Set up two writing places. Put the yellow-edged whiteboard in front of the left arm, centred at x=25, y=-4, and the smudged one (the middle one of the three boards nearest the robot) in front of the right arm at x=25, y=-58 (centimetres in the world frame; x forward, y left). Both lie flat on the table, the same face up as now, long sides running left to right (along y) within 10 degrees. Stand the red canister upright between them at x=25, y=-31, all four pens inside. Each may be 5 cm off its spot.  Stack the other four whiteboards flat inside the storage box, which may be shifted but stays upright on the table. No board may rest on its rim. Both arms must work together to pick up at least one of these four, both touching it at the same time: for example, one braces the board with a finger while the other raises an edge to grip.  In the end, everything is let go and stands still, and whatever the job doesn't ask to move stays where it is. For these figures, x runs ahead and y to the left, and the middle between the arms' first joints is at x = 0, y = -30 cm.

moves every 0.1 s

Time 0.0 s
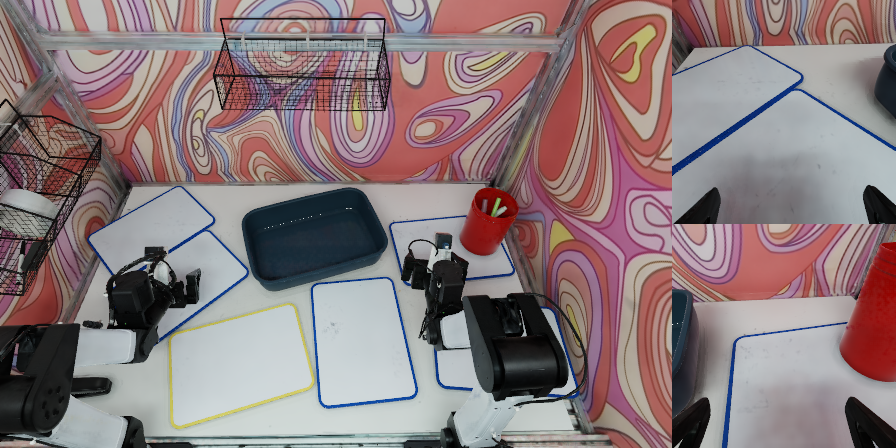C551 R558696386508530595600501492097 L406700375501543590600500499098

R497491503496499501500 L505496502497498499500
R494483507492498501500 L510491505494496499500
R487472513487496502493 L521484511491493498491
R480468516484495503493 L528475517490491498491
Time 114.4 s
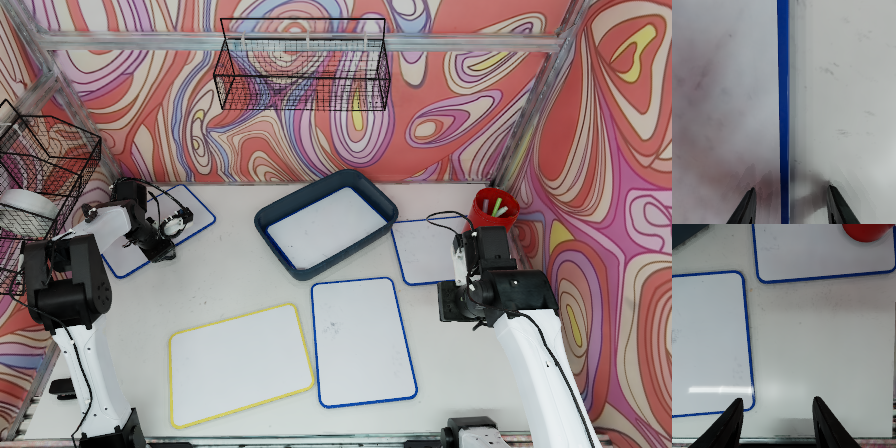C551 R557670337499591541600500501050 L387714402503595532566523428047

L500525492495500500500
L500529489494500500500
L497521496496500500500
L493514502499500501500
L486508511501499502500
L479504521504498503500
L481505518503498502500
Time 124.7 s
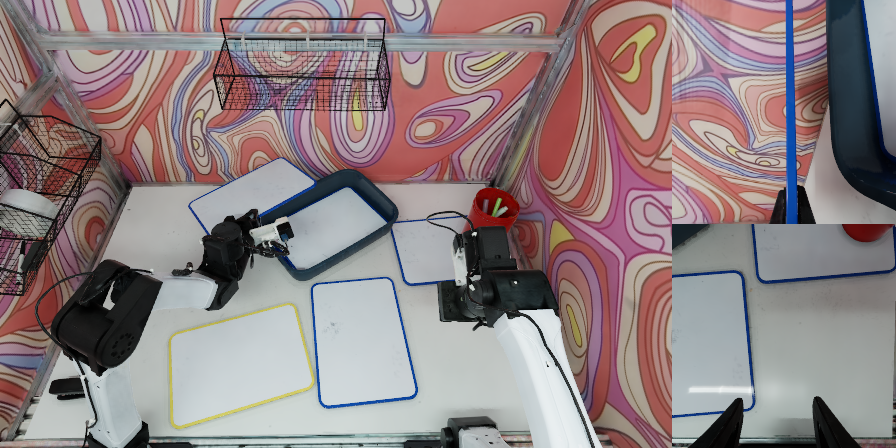C551 R557670337499591541600500501050 L452680406513515598519597483006

L500487494498483503496
L505486494498483503496
L497489496498483504496
L499493496497484504496
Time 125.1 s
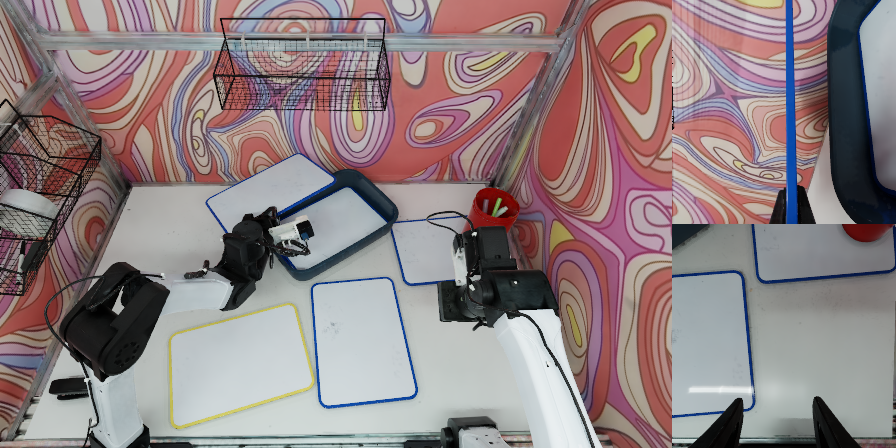C551 R557670337499591541600500501050 L464675403515513598520597484006

L499497496495484505496
L504499496495484506496
L497503498495484506496
L501509497494485507496
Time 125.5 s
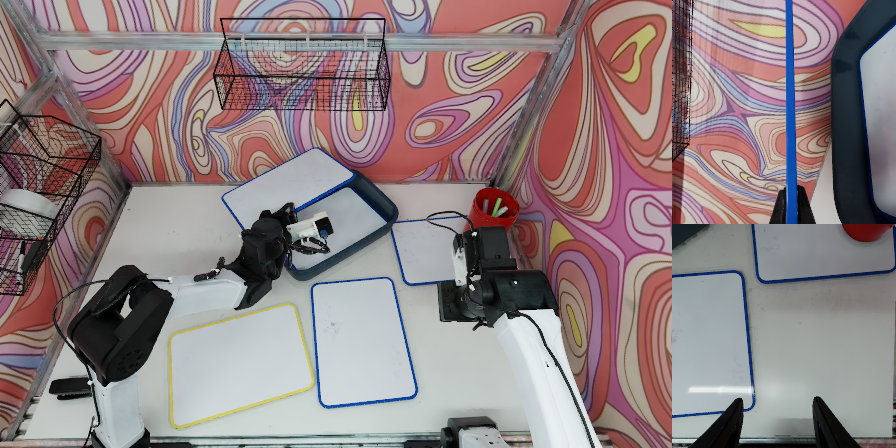C551 R557670337499591541600500501050 L475670401517511598522596485006

L502515498493484508496
L507515498493484509496
L498514499494484509496
L500513498494484509496
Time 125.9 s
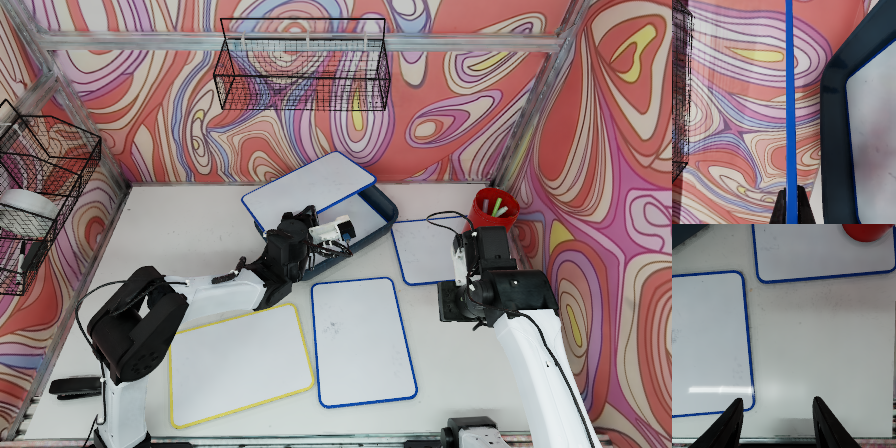C551 R557670337499591541600500501050 L487670398520513597521596483006

L501514499494484509496
L507514500494484510496
L497515500494483510496
L499517499494483510496
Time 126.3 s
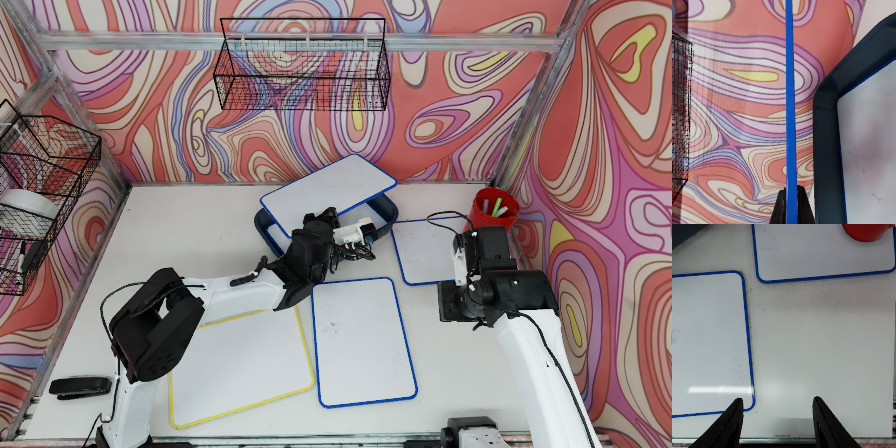C551 R557670337499591541600500501050 L499669396521515597520596481006

L496517500494483510496
L496516502495482510496
L492516501495482511496
L488516501496482511496
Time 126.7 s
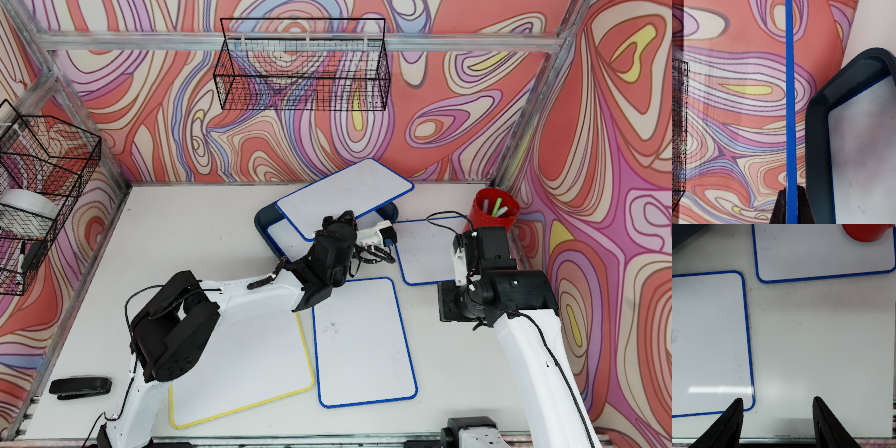C551 R557670337499591541600500501050 L509670394521517596519596479006

L479516504496482511496
L475516505497482510496
L474516506497482510496
L475515505497483510496
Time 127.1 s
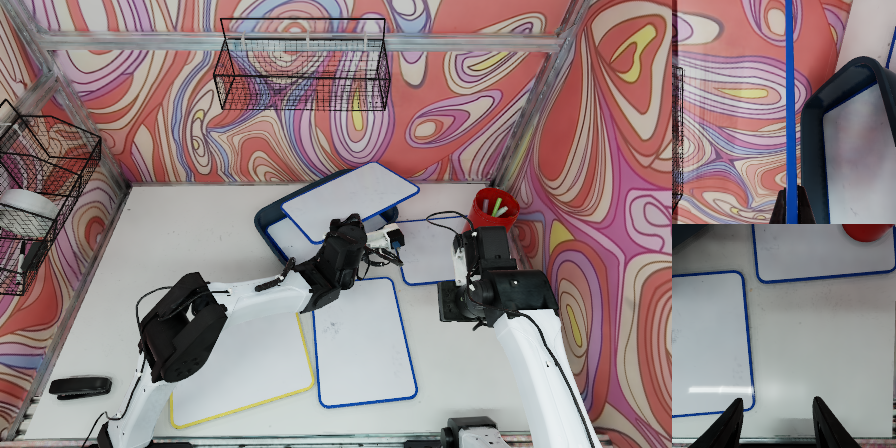C551 R557670337499591541600500501050 L512671394520518596519596478006

L477514504498483510496
L478514503498484510496
L478513504498483510496
L476514505498483510496
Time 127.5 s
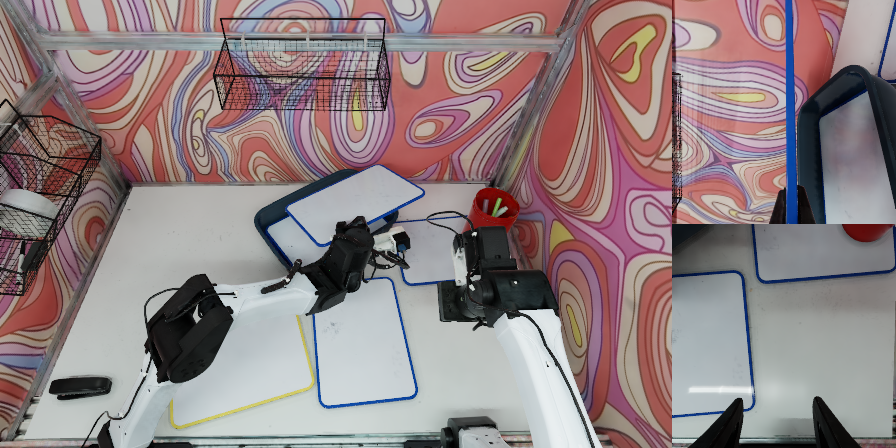C551 R557670337499591541600500501050 L515672393520519596518596478006

L473512506498483510496
L470512507498483510496
L468511507498483509496
L468510507499483509496
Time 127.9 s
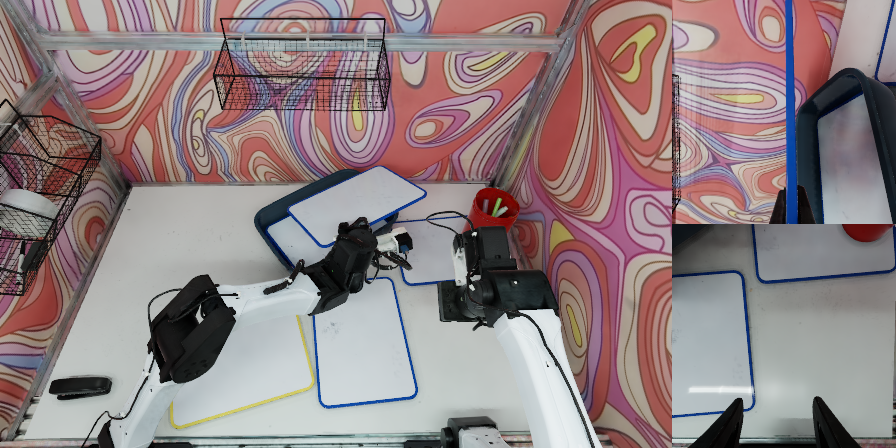C551 R557670337499591541600500501050 L516673392520519596518596477006

L468510507499483509496
L468510507499483510496
L470510507499484509496
L474508505499486508496
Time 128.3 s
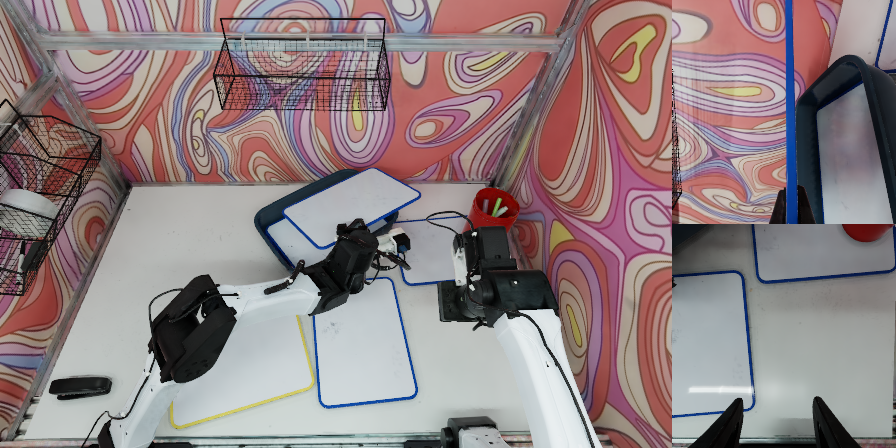C551 R557670337499591541600500501050 L513675393515521597515596477006

L479504503500489506496
L483500503501491504496
L486497503502493502496
L489496503501494501496
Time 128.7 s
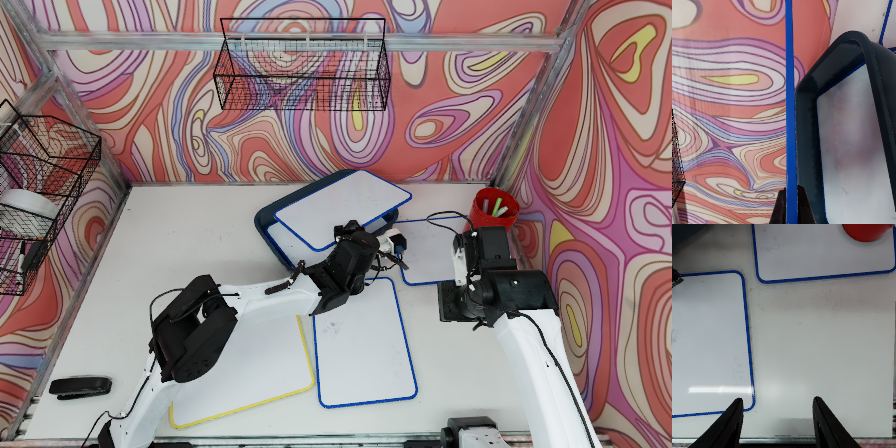C551 R557670337499591541600500501050 L510676393508522597513597478006

L493497502501496501496
L496498502
L499498501
hold
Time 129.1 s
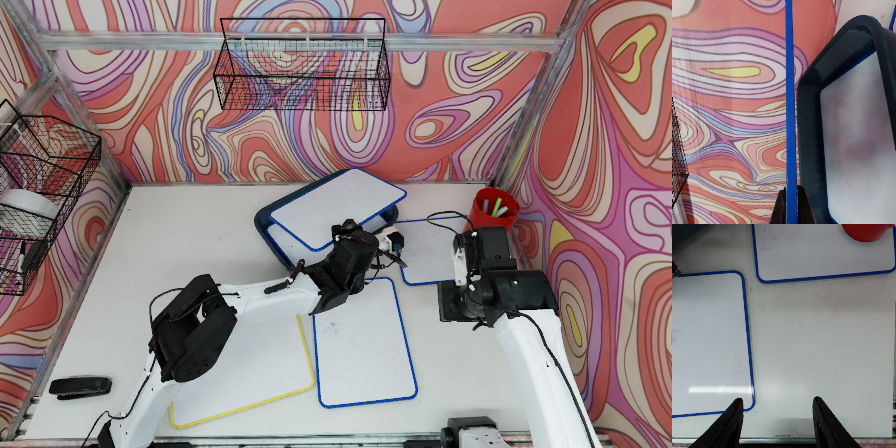C551 R557670337499591541600500501050 L508676393504521598513597479006

hold
hold
hold
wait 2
L493504501500503499496
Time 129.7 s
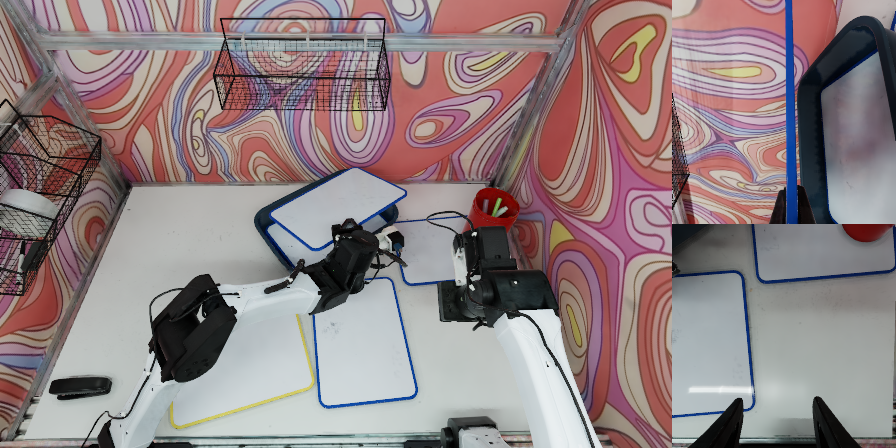C551 R557670337499591541600500501050 L508675394504521598513597479006

L486508503499505498496
L482522505497505496496
L483526505495505493496
L489518507496504489496
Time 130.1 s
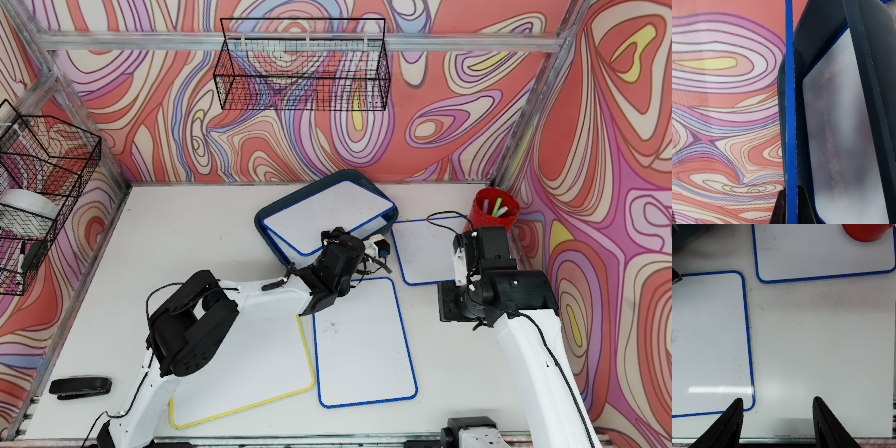C551 R557670337499591541600500501050 L501687396505527596510596473006

L495516507496504487496
L497515508496503488496
L496519509496503490496
L495521509496502492496
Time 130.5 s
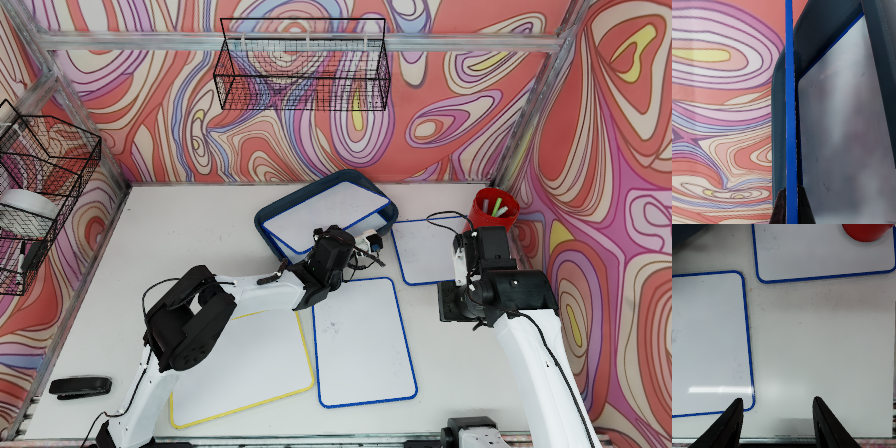C551 R557670337499591541600500501050 L499689400509529595519593470006

L494523508496502494496
L496520505496502496507
L498515502497502496500
L499513500496502495514
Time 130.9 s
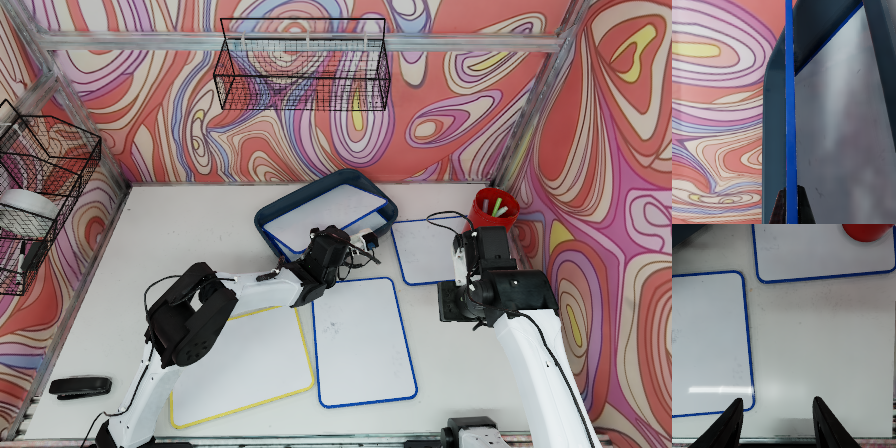C551 R557670337499591541600500501050 L498692402510531594521592467008

L500512499494501494510
L500513498489501492519
L501513496485501490513
L501511496481501487519
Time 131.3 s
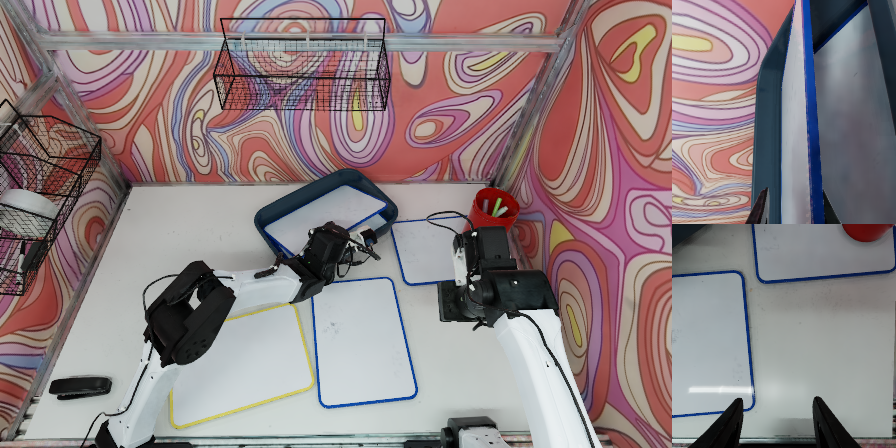C551 R557670337499591541600500501050 L498693403512535593527589463029

L501509495478501486512
L501509492476501485511
L502509489475501484505
L503510485475500484506
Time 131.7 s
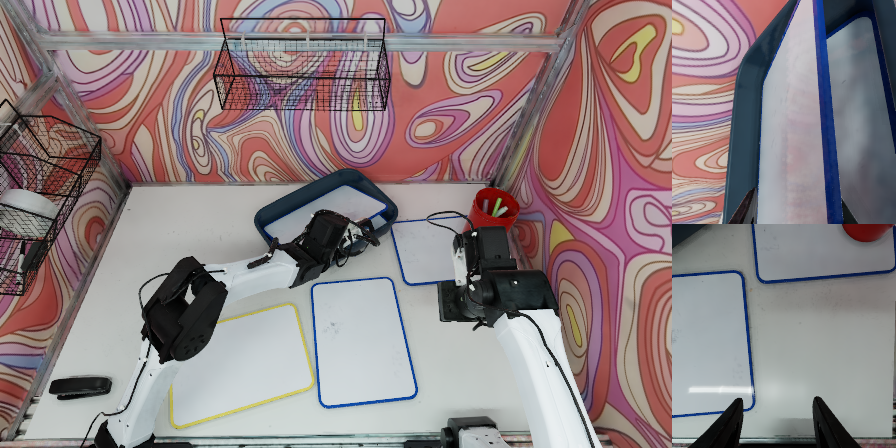C551 R557670337499591541600500501050 L498695404517551584539575446046

L504509483475500484500
L504509482474500485505
L504510482474501485500
L502512484473501485500
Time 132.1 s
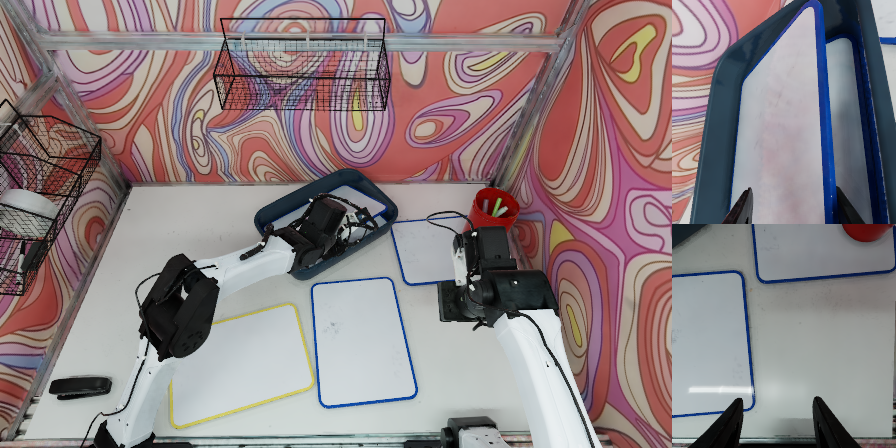C551 R557670337499591541600500501050 L500694403526563573550557434052

L500517485472501485500
L500518485474501487500
L500521483475501490500
L500513480479501494500
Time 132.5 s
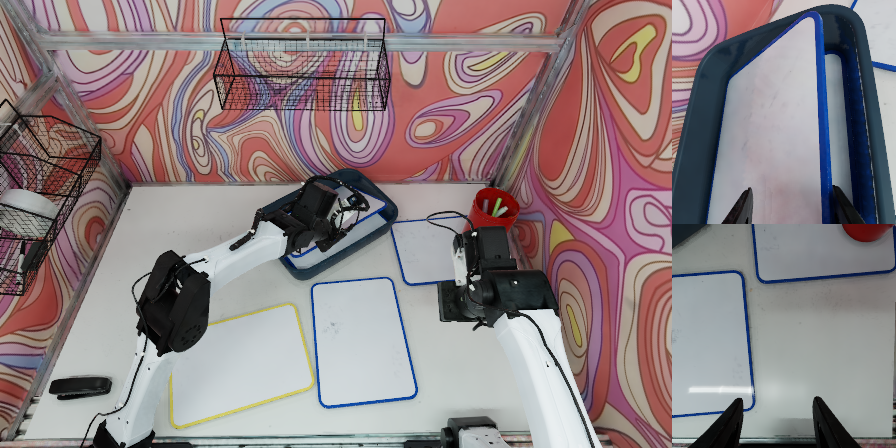C551 R557670337499591541600500501050 L500691403534570563557538427052

L499503478483501497500
L497492479487501499500
L494486480490500500500
L493490481491501501500
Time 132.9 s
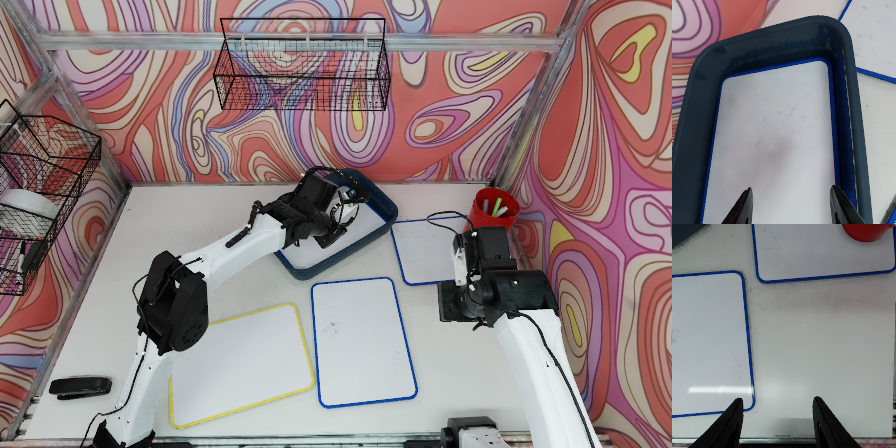C551 R557670337499591541600500501050 L500687401536573558558532425052

L493494481492501501500
L495495483493501500500
L496493485494501500500
L497492486495501499500
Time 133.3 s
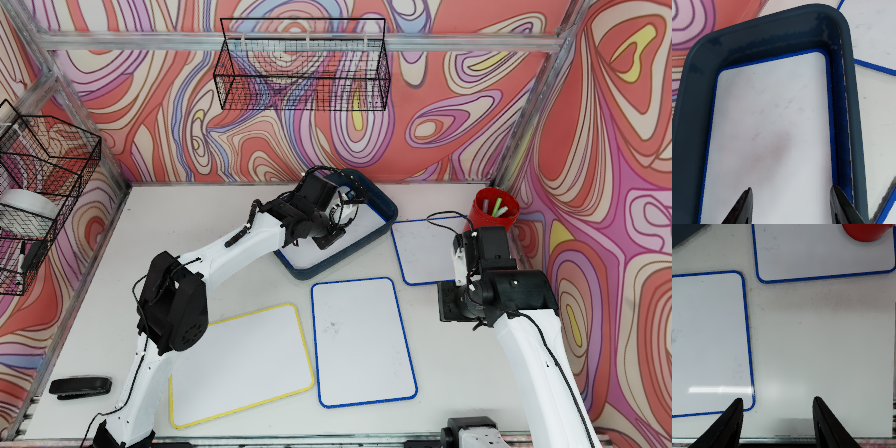C551 R557670337499591541600500501051 L499688400534575556557531424052

L498492487495501499500
L498494487495501499500
L498493487496501499500
L499494489496501499500
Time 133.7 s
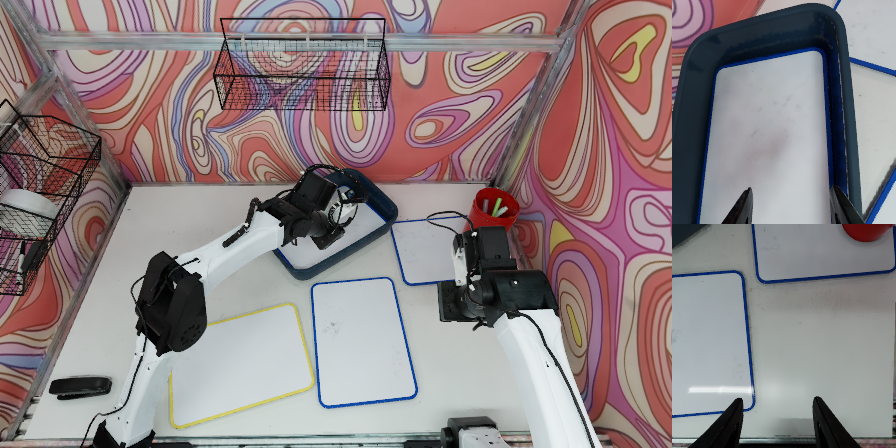C551 R557670337499591541600500501051 L499687399534576555557530424052

L499496492497501499500
L500502494
L500506497
L500506498
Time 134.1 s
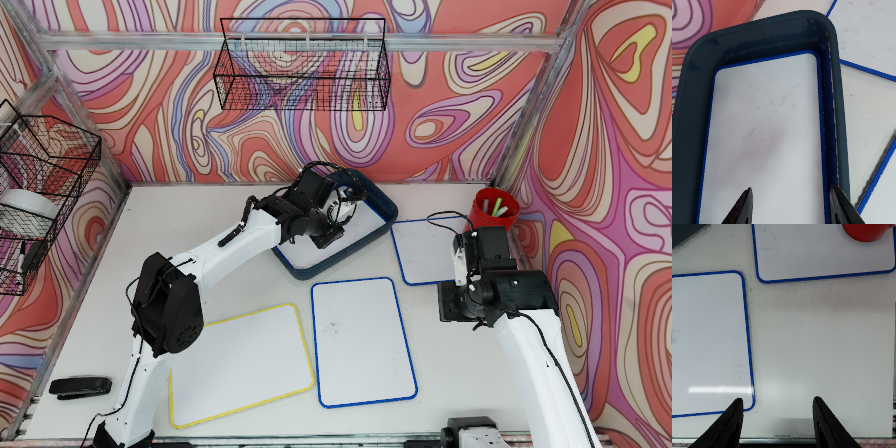C551 R557670337499591541600500501051 L499684397536577553557527423052

L500505499
L500505500
L500505500
L500504500
L500504500
L500504500
L500504500
L500503500
L501502501
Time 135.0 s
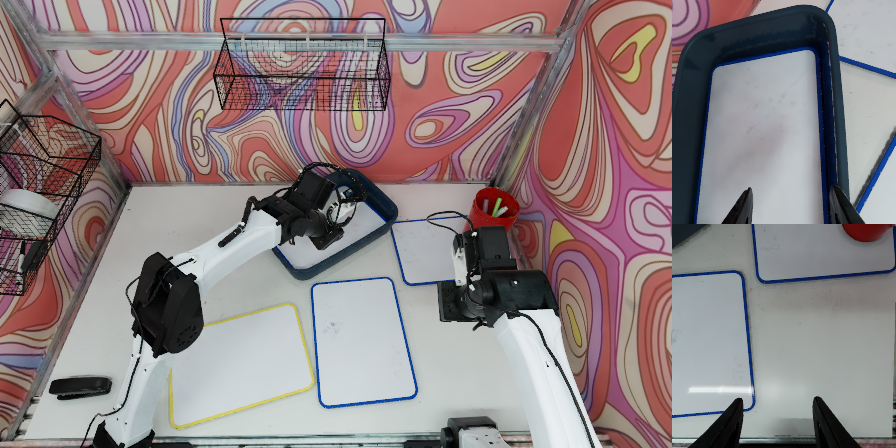C551 R557670337499591541600500501051 L498685396535577553557527422052

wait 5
L497501491499501503500
L494501480497502506500
L489502467496502508500
L486496457496503509500
L485488452497503509500
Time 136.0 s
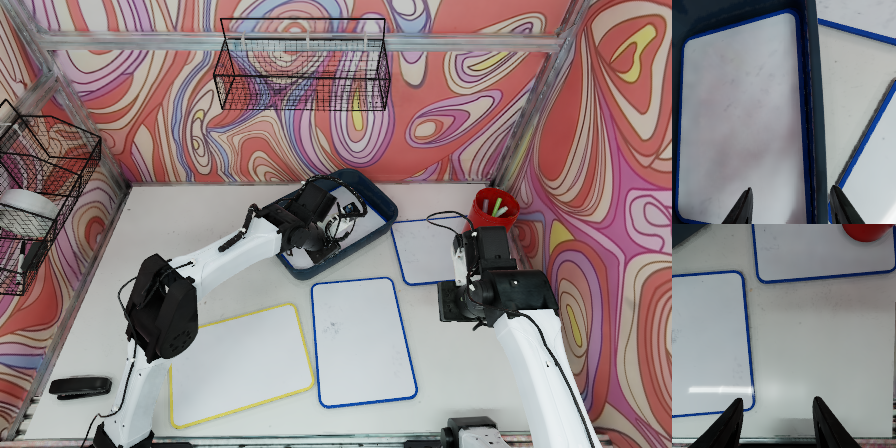C551 R557670337499591541600500501051 L496691389531583547554525420052

L488483465500502506500
R498500501500498500500 L486487467499502506500
R496500501499495500500 L483495464498501508500
R495500501499493500500 L481500457497502509500
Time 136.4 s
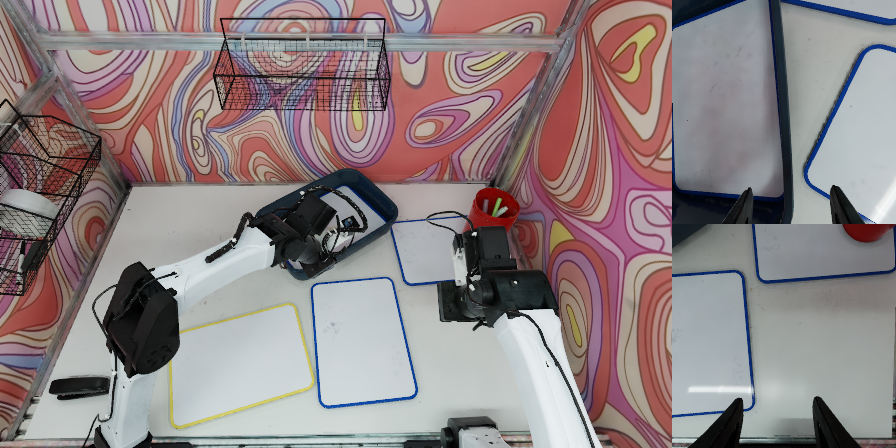C551 R557670337499591540600500502051 L493689376527586543549527417052

R494500501499493500500 L484497464498501508500
R489500502498489501500 L485495464498501507500
R483501503497486501500 L484496464498500506500
R479501504497483501500 L480500457497500508500
